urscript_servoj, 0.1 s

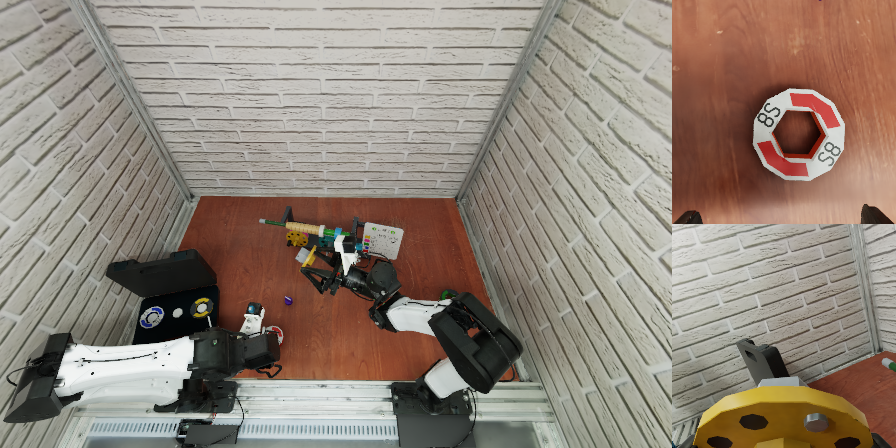R joints 37 87 29 71 -33 23, 265 5 265, 34 92 19, 92 -28 -28, 76. L joints -75 59 32 -51 -25 -66, 113 151 81, 45 -8 -89, -12 -99 2, 77. Camera -112 -58 881, 63 0 -78, 1 -100 0
servoj([0.6457, 1.5142, 0.5017, 1.2451, -0.5699, 0.4082]) # right
rq_move(47) # right
servoj([-1.3025, 1.0265, 0.5616, -0.8942, -0.4347, -1.1516]) # left
rq_move(44) # left

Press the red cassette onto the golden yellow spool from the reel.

rq_move(66) # right
servoj([-1.3242, 1.0575, 0.5447, -0.8418, -0.4491, -1.1336]) # left
rq_move(46) # left
